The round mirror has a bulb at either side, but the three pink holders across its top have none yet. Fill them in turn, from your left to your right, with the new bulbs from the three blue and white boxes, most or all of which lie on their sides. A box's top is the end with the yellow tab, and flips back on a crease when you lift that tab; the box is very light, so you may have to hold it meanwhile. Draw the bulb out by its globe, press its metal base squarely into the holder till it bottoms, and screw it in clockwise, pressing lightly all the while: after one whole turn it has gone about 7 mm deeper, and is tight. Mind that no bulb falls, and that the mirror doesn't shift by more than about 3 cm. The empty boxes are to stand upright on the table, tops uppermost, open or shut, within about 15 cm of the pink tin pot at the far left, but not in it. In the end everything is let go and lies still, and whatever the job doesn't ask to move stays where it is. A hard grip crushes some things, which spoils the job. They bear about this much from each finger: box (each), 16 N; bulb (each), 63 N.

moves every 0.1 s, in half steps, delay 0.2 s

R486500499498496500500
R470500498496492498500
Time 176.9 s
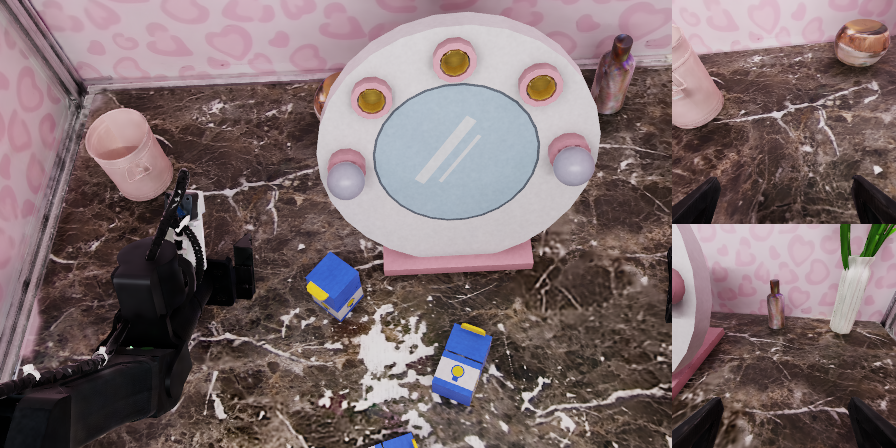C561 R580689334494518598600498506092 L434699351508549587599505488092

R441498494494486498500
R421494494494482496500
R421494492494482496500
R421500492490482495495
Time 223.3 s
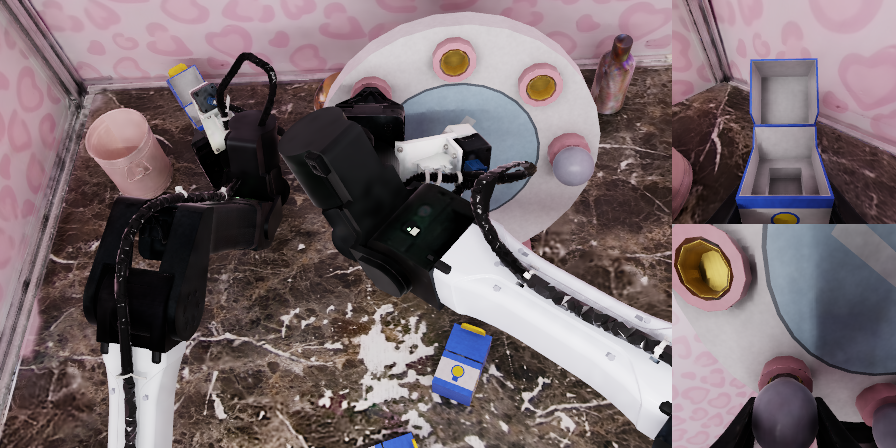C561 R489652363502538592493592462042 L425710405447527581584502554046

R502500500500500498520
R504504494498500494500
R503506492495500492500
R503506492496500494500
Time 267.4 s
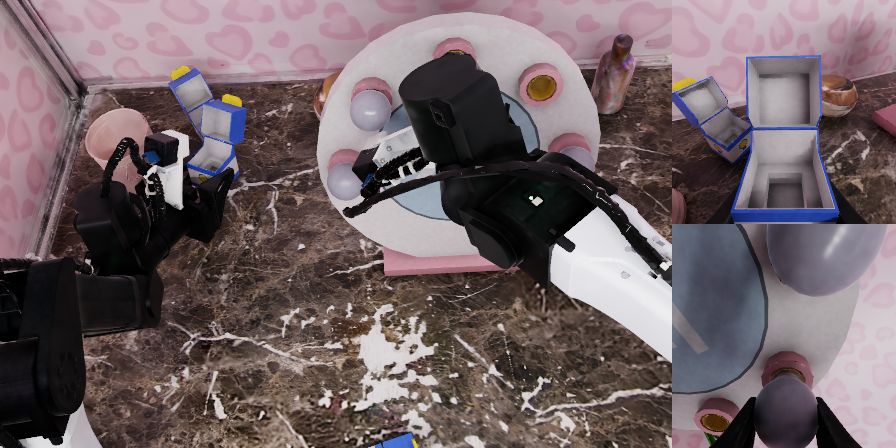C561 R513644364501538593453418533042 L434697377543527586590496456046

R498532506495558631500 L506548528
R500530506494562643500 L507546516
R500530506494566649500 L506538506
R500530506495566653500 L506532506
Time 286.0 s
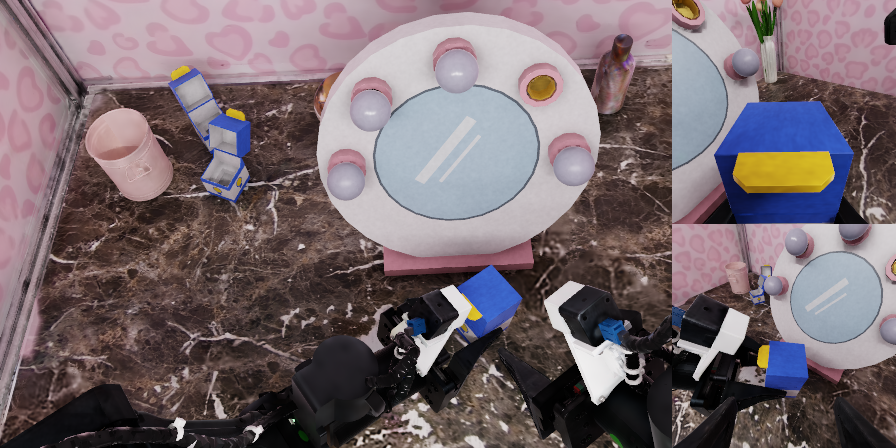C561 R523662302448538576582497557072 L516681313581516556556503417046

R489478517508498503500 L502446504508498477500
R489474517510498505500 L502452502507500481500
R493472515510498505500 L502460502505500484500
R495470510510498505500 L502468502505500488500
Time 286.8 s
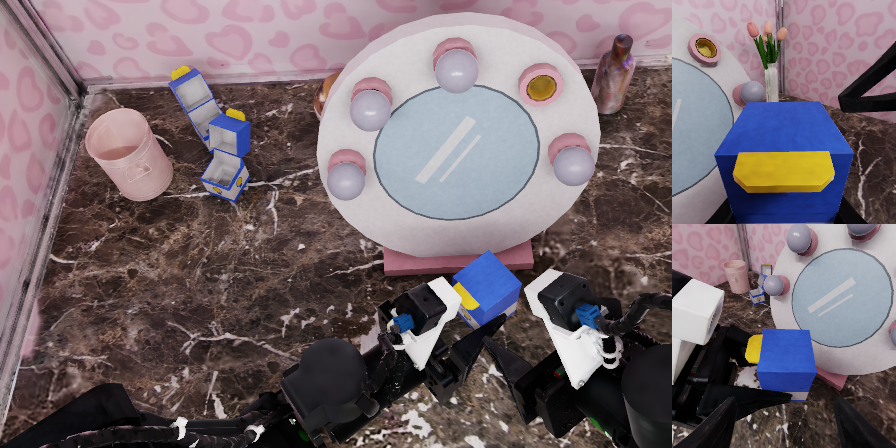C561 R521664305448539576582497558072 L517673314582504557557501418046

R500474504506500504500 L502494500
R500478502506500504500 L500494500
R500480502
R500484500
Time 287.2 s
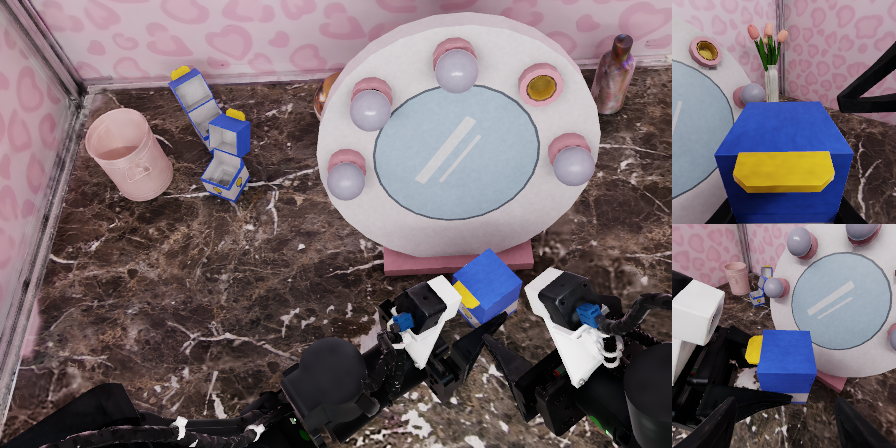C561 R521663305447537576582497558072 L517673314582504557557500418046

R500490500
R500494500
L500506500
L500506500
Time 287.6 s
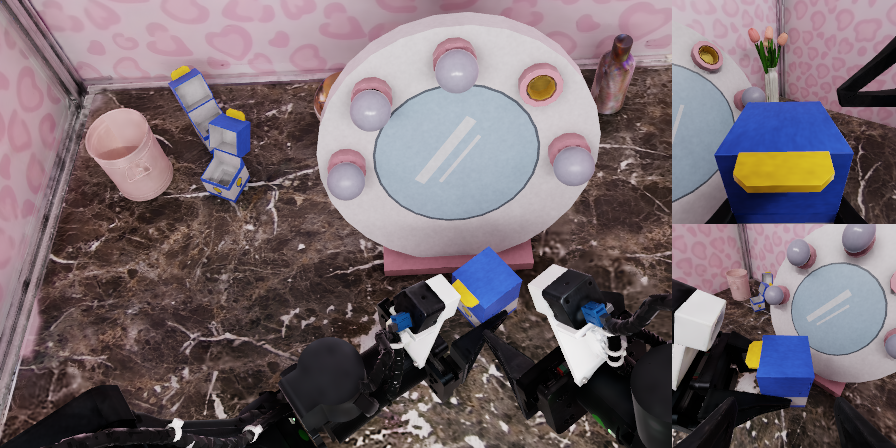C561 R520660306447535577581496558072 L517672314582502557557500418046

L500504500
hold
hold
hold
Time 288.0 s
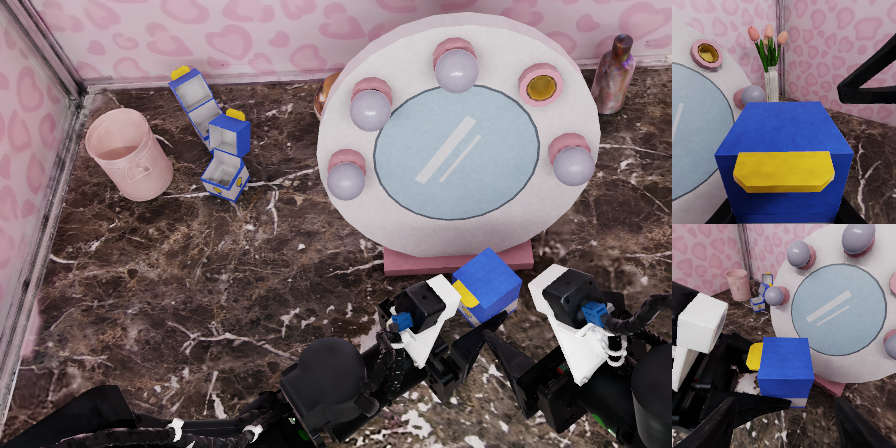C561 R520660306447535577582496558072 L517672314582503557557500418046

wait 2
R495504508504500494500
R489508517507500487500
R484510525513500481500
R482514531514500477500
R482510531518500477500
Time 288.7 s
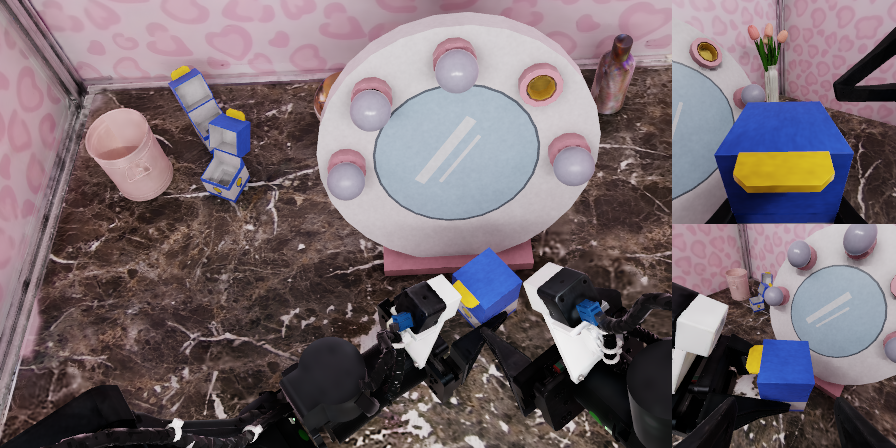C561 R520661307448535577581493558072 L517672314582504557557500418046

R480504529519500479500
R485498521517502483495
R491494513515502487495
R496496506509502491495
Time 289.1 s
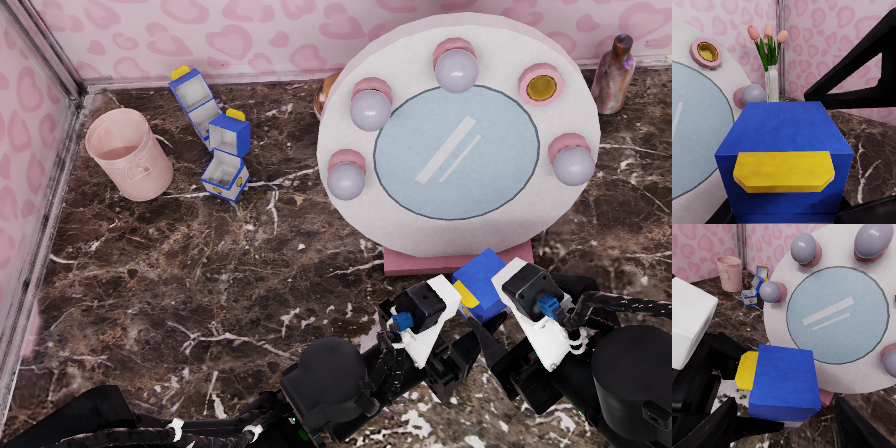C561 R517663311451536579579481558071 L517672314582504557557500418046

R500500506506502496495
R500504504502502496495
R498506502502500498495
R498506502502500498495
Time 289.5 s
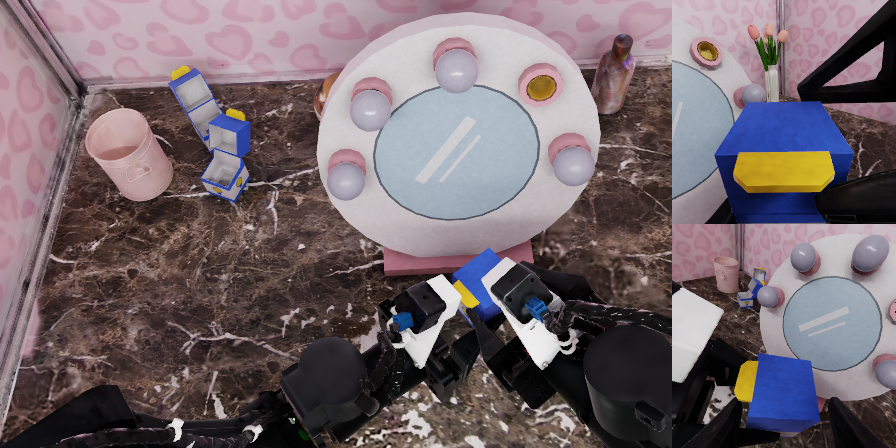C561 R517662312453534581579475556063 L517673314582504557557500418046

R498506502500500498495
R498508500500500498495
R500506500500500498495
R500504500500500500495
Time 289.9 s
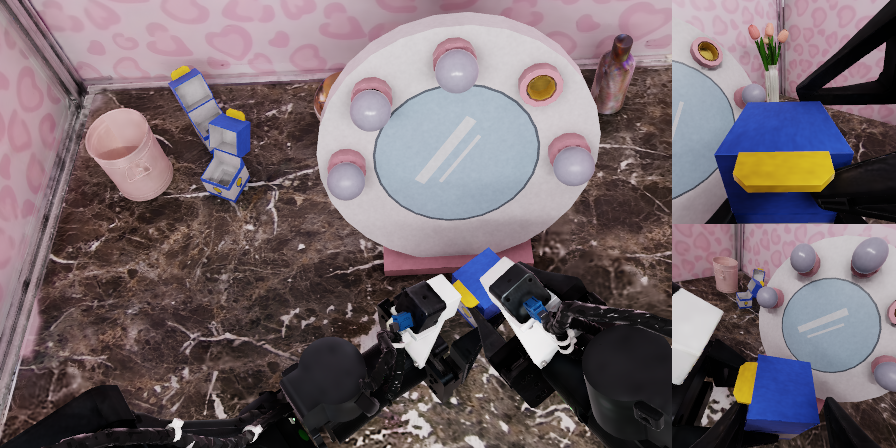C561 R517662312453534581579474556057 L517672314582504558558500418046

R502504500500502500495
R504504502500502500495
R504504502
R504504502
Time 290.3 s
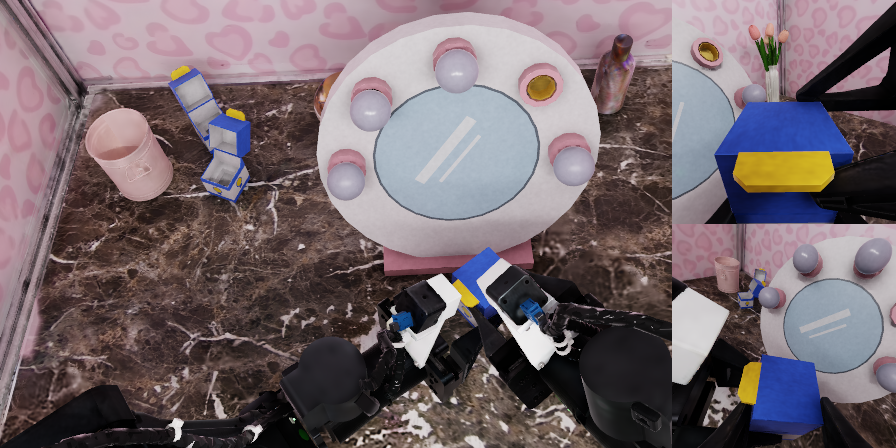C561 R516662312452534581578474557050 L517672314582504558558500418046

R504504502
R504504502
R504504502498502498495
R502504500498500498508
R502504500
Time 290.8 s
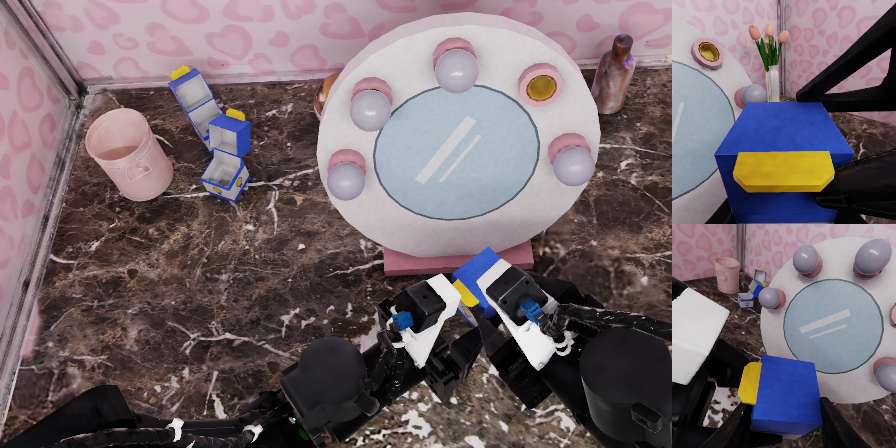C561 R516662312452533581578474557050 L517672314582504558558500418046

R502504500
R502504500
R502504498489508515500 L506512504502506500500
R502504498478514532500 L513524507502514498500
R502504500460526563500 L514532503498526494500
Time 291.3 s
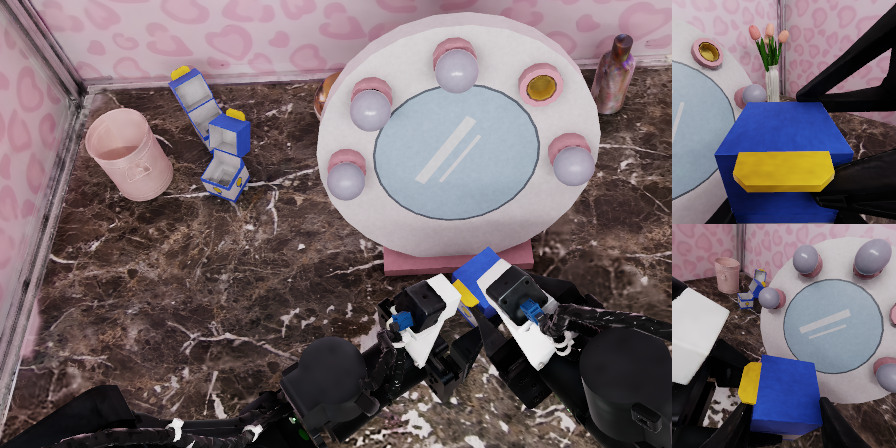C561 R516662312452533581578474556050 L517672314582504558558500418046

R500502498446536590500 L512538497491534491500
R494498496436540611500 L505534484481532485500
R492496497432544621500 L498530474471528480500
R490496495429544627500 L492524467464512476500
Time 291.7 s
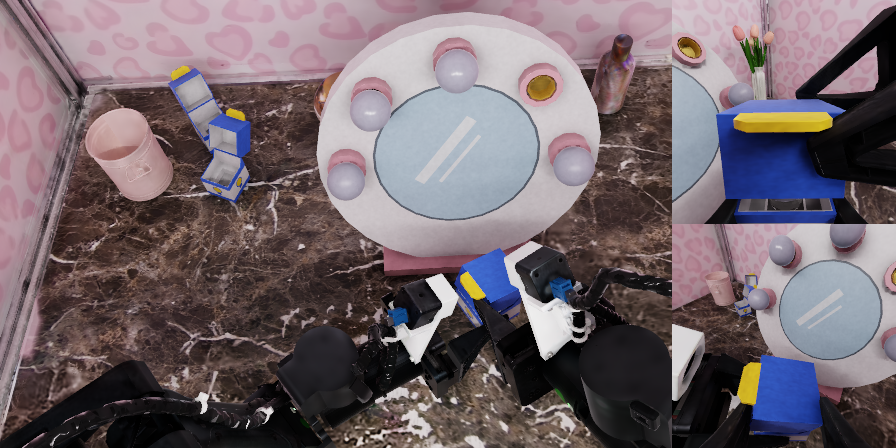C561 R518663313456535582589504546050 L518675314588500547547498412046

R487496493429544629500 L487518461460502475500
R487496493427546631500 L483508465464486476500
R488496495427546631500 L482500469469474480500
R488494495427546631500 L480492479481478487500
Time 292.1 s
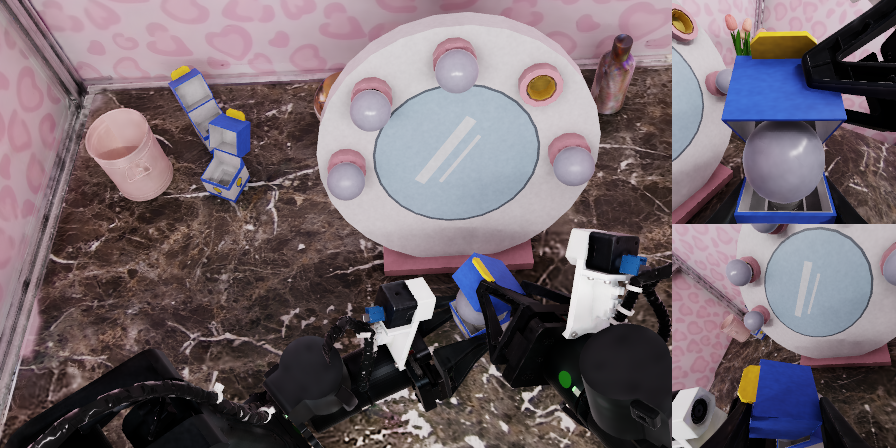C561 R518663313456536582577562514050 L516677310591497542541479411046

R485494493429544631500 L479486491491484493500
R485494493434540619500 L478482496498492496500
R485496493442534608500 L478480496
R483496491459520577500 L479484493
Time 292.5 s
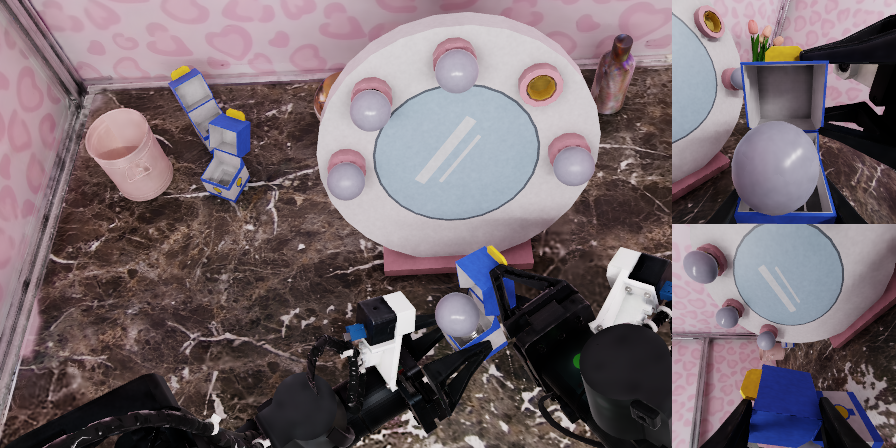C561 R518662314457536583527593474050 L513675307585495552548468418046

R485496491473508548500 L479488493
R485500491486500525514 L485492493
R489500493491498513507 L485494493
R497498486494498506500 L490500495
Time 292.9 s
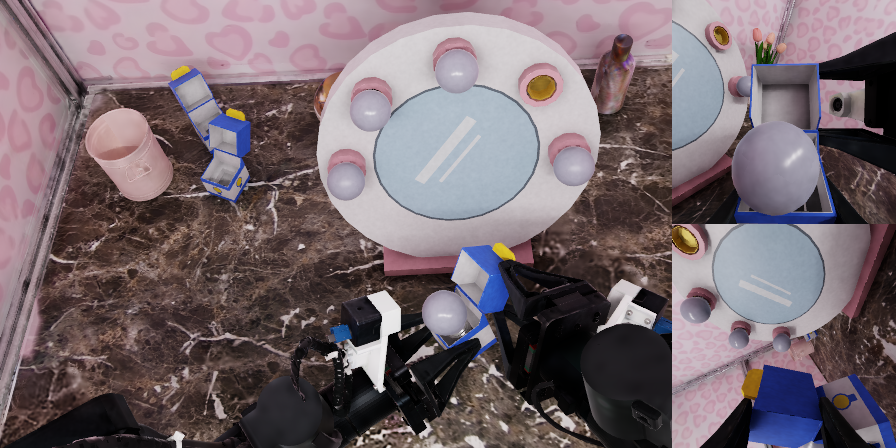C561 R518661314454535582489589456052 L510672307584494553549467419046

R501494480496496504500 L494510494
R515488459493490492500 L498512494
R526484442491484483500 L498514496
R519490451491486483500 L498514496
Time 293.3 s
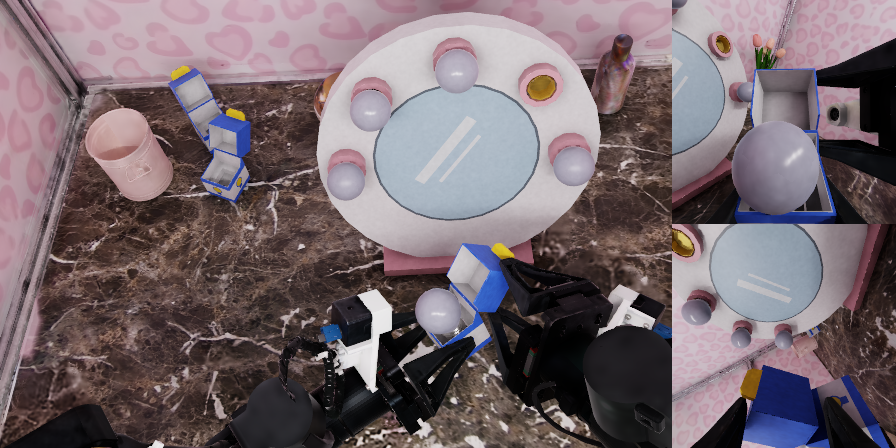C561 R518660313453534581484587454057 L508670306584493553549467419046

R498500450488478473505 L500512498
R482518449483474465505 L500510498
R483520457486476469500 L502508500
R483522461486478469505 L500506500495500508500
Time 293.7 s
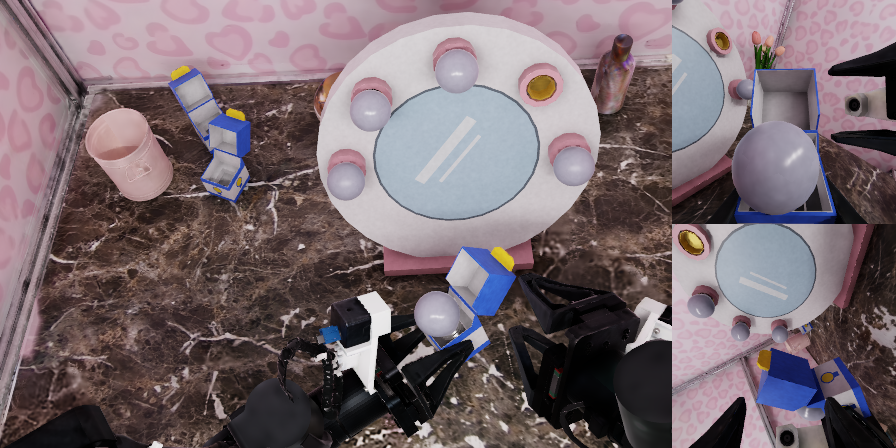C561 R521658306452540578492586450060 L508671306585494553548467419046

R485524463486478471505 L500506502493500513500
R481520465488478471500 L500502502491500515500
R484514469490480477500 L504504504491500515500
R486512471492482478500 L508508503489500517500
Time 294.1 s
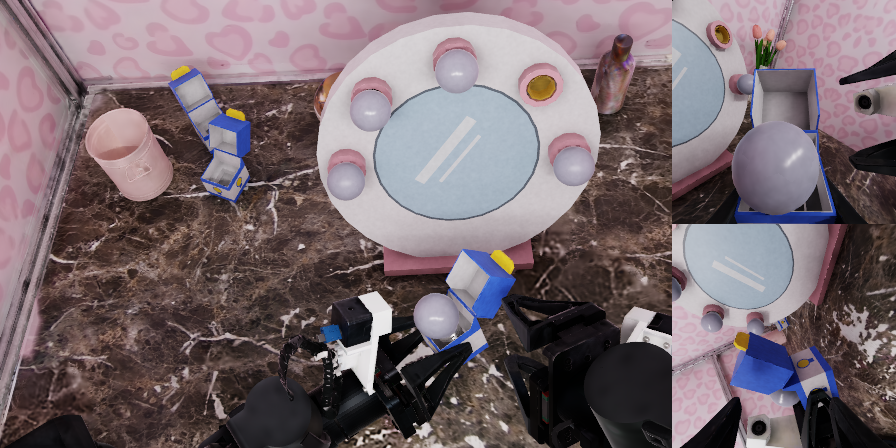C561 R518661301452551571507583445066 L507671305585498553549467419046

R488510473493484480500 L508510505489500519500
R488508475493484480500 L506506504489500519500
R488506477493484482500 L506504504491500519500
R490506479495486484500 L506504504493500515500
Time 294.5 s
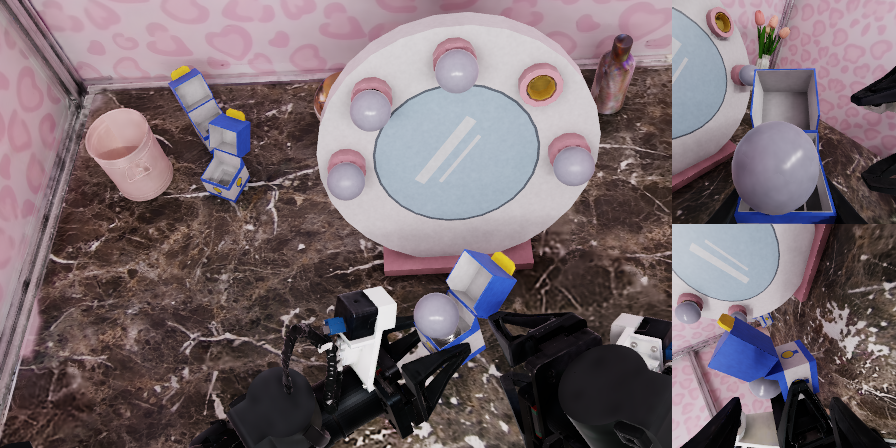C561 R516663298452559566518579442066 L507671305585506552551466421046

R495504482497488488500 L506506506535504536500
R497500486497490492500 L506504506576510557500
R497496490500492494500 L506496506612514574500
R495494492500492496500 L506486506632518581500
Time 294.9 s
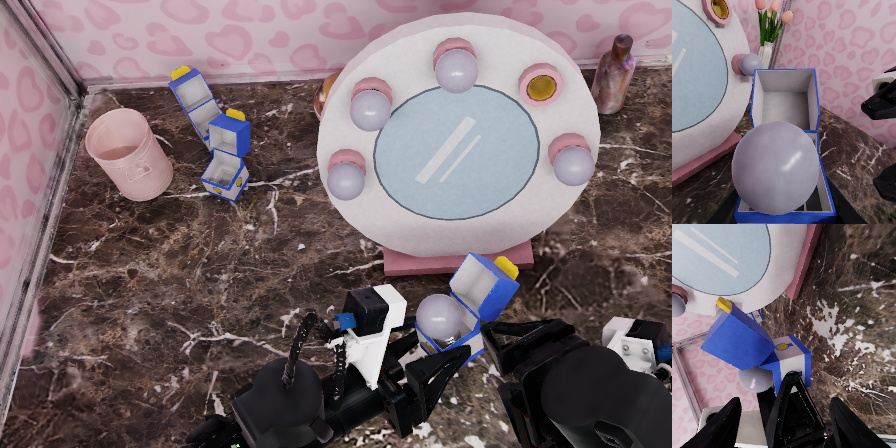C561 R515664296454563563524577441066 L507673305584515552554475420046

R495494492500492496500 L506480506642520584500
R495494492500494496500 L506478506646522586500
R496498494 L508478505609516562500
R498502494 L508478505571510539500
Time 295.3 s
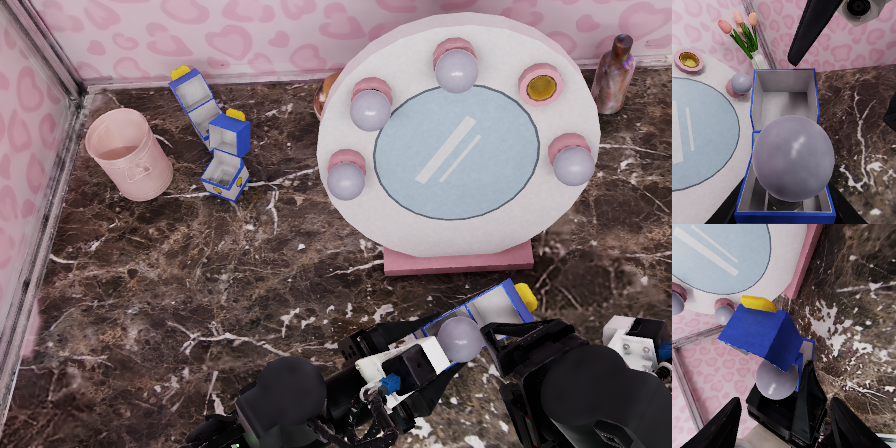C561 R515664296454563562526577441066 L507675305584518552541542419046

L509478507539504517500
L509476507523502506500
L508476505514500501500
L508476505510500499500
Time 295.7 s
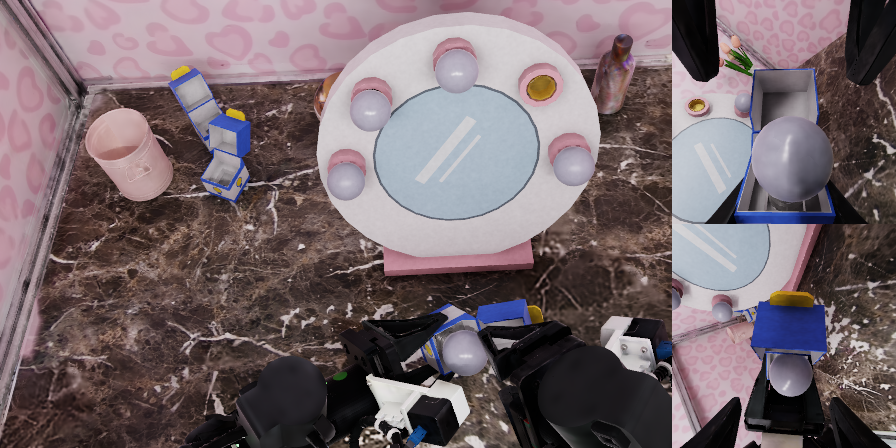C561 R514664295453564561528576441066 L507675305583518552523574437046

L506480506506500498500
L502488506
L500496502
hold
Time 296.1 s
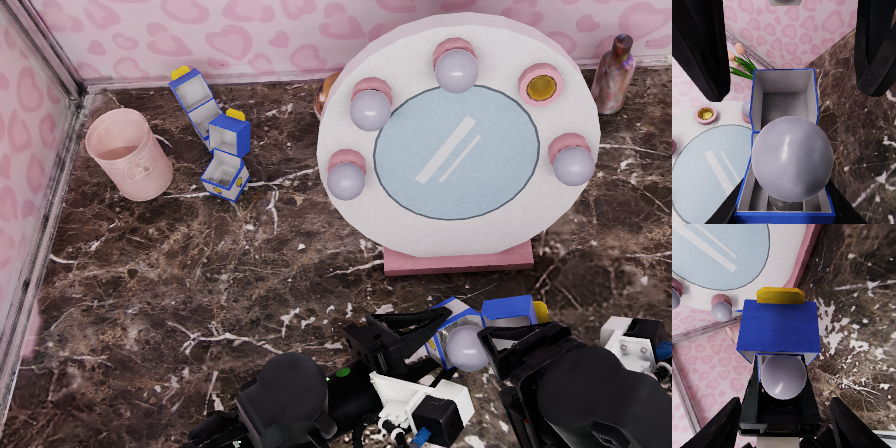C561 R514664295453564561528576441066 L508673305584516552522577441046

hold
R493508511506504504500
R483518521514508505500
R476528532518510505500
R475534540518514505500
